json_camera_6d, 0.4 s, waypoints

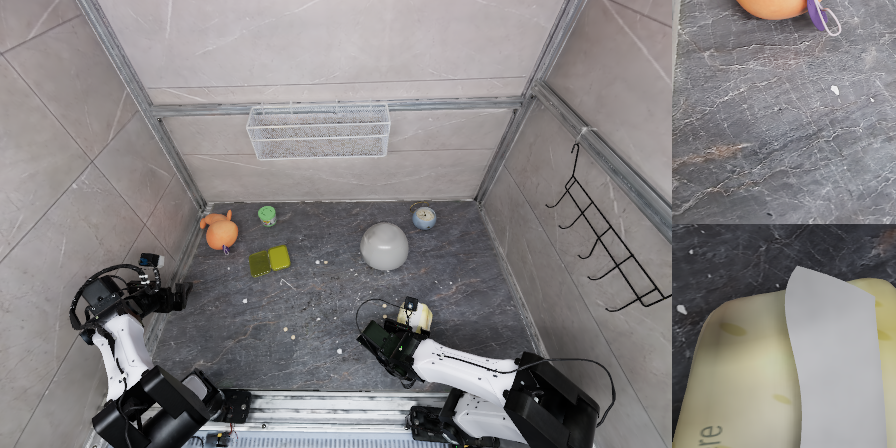R 202 288 808, 37 -10 92, 92 19 -34, 67. L -450 170 794, 8 -19 98, 100 3 -8, 94. Camera 876, -4 -65 -76
{"right": {"position": [0.202, 0.288, 0.808], "rotation": [0.140, -0.976, -0.166, 0.919, 0.191, -0.344], "gripper": 0.067}, "left": {"position": [-0.450, 0.170, 0.794], "rotation": [0.016, -0.982, -0.189, 0.996, 0.032, -0.079], "gripper": 0.094}}

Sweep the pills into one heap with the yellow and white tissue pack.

{"right": {"position": [0.187, 0.300, 0.855], "rotation": [0.237, -0.951, -0.197, 0.847, 0.301, -0.438], "gripper": 0.026}, "left": {"position": [-0.450, 0.170, 0.794], "rotation": [0.008, -0.982, -0.188, 0.997, 0.022, -0.072], "gripper": 0.094}}
